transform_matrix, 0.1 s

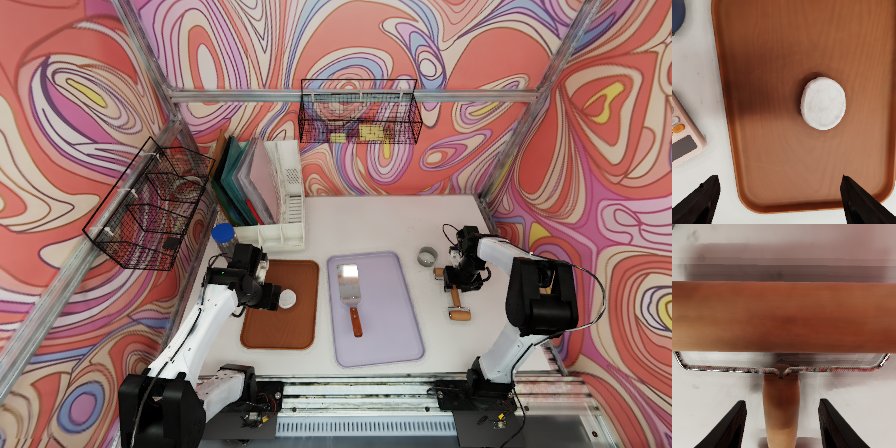R 298 -328 23, -2 0 -100, -6 -100 0, 52. L 228 277 111, 29 -3 -96, -12 -99 0, 84. Camera -128 59 870, 64 0 -77, 0 -100 -1
right matrix: 0.998 -0.057 -0.021 0.298 -0.057 -0.998 0.002 -0.328 -0.021 -0.001 -1.000 0.023; gripper: 0.052
left matrix: 0.948 -0.118 0.295 0.228 -0.113 -0.993 -0.033 0.277 0.297 -0.002 -0.955 0.111; gripper: 0.084

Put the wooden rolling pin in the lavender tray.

right matrix: 0.998 -0.062 -0.023 0.295 -0.062 -0.998 -0.003 -0.325 -0.022 0.004 -1.000 0.018; gripper: 0.053
left matrix: 0.949 -0.118 0.294 0.228 -0.113 -0.993 -0.033 0.277 0.295 -0.002 -0.955 0.110
